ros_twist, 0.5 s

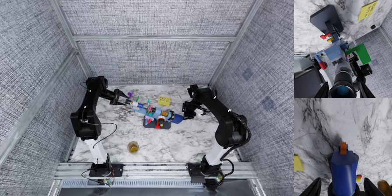R 319 -206 137, 1 25 -97, -100 9 1, 61. L 354 191 249, 4 -81 -58, 87 -26 43, 45. Camera -132 55 878, 63 0 -78, 0 -100 0

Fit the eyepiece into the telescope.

right_twist: {linear: {x: 0.000, y: 0.000, z: 0.000}, angular: {x: 0.00, y: 0.00, z: 0.00}}
right_gripper: {position: 0.062}
left_twist: {linear: {x: 0.000, y: 0.001, z: 0.001}, angular: {x: 0.00, y: 0.00, z: 0.00}}
left_gripper: {position: 0.033}
